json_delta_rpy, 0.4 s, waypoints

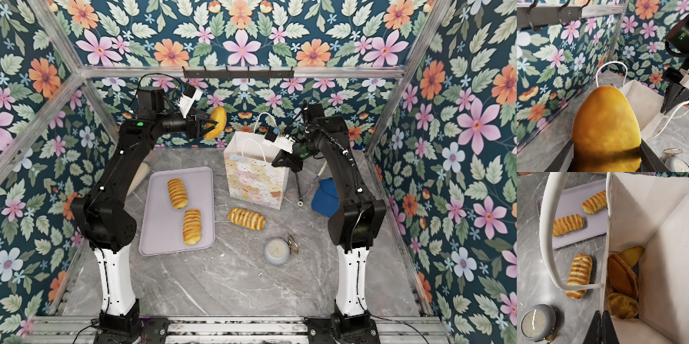R 434 -115 267, 12 69 -72, 98 -20 -2, 2. L 529 87 362, 40 -88 -27, -87 -46 20, 51. Camera -105 -61 893, 63 0 -78, 0 -100 0

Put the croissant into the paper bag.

{"right": {"position": {"x": 0.4, "y": -0.2, "z": -0.3}, "rotation": {"roll": 0.4, "pitch": 0.0, "yaw": 0.4}, "grip": 0.00}, "left": {"position": {"x": 1.3, "y": -98.9, "z": -36.1}, "rotation": {"roll": 1.1, "pitch": -11.8, "yaw": -14.8}, "grip": 0.10}}
